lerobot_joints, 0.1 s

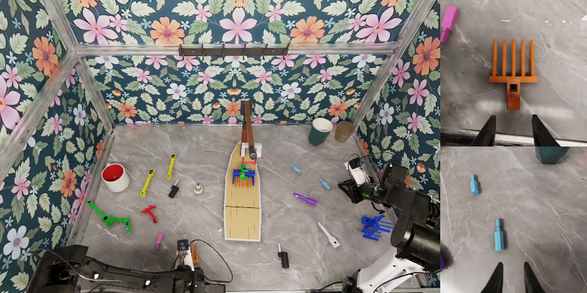R joints -29 99 51 -11 -38 -42, 380 -401 59, 64 34 -69, 43 -90 -4, 23. L joints -91 67 32 -59 -28 -99, 79 167 52, 47 5 -88, 11 -99 0, 41. Camera -107 72 900, 63 -1 -78, -1 -100 0
{"right_j1.pos": -29.0, "right_j2.pos": 99.3, "right_j3.pos": 51.5, "right_j4.pos": -10.8, "right_j5.pos": -37.9, "right_j6.pos": -42.2, "right_grip.pos": 24, "left_j1.pos": -90.6, "left_j2.pos": 66.5, "left_j3.pos": 31.6, "left_j4.pos": -58.7, "left_j5.pos": -28.2, "left_j6.pos": -98.8, "left_grip.pos": 43}

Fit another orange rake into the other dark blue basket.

{"right_j1.pos": -31.2, "right_j2.pos": 98.5, "right_j3.pos": 57.3, "right_j4.pos": -28.7, "right_j5.pos": -29.5, "right_j6.pos": -38.6, "right_grip.pos": 24, "left_j1.pos": -90.6, "left_j2.pos": 66.5, "left_j3.pos": 31.6, "left_j4.pos": -58.7, "left_j5.pos": -28.2, "left_j6.pos": -98.8, "left_grip.pos": 44}
